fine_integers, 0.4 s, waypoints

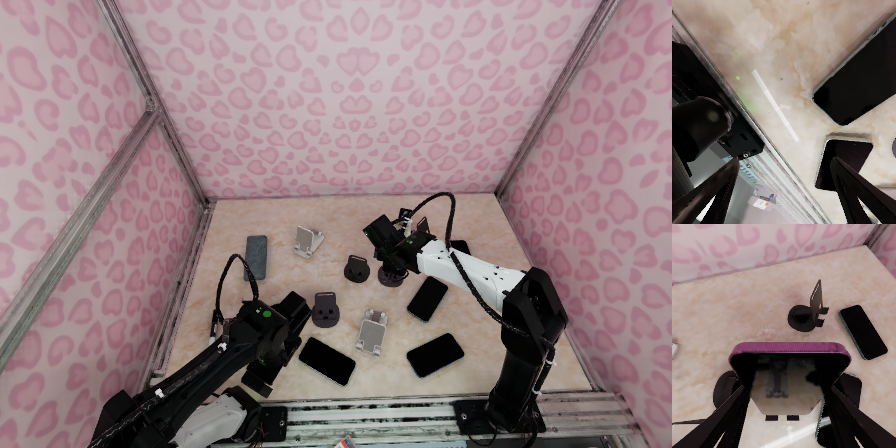R 404 -106 142, 65 -23 -73, -31 -95 3, 71. L 101 231 85, -7 7 -100, 87 -48 -9, 90. Camera -103 89 875, 64 -2 -77, -3 -100 0
40424,-10616,14244,27599,-4178,10921,7146,10110,23051,8452,-26222,-15520,363,8960

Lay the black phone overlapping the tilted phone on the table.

32602,-19247,12357,29243,-7377,5715,6046,10107,23051,8451,-26212,-15513,377,9037
